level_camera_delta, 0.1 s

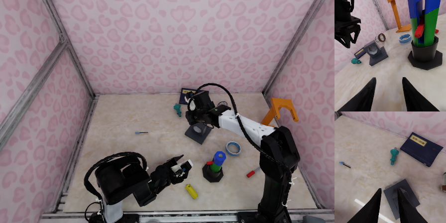R 113 726 564, -31 76 57, 89 1 45, 33. L 78 796 344, 70 26 67, 55 41 -73, 55. Camera 871, 0 78 63, 100 0 0

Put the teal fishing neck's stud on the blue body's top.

R483505540504511500499 L500500500500500500499
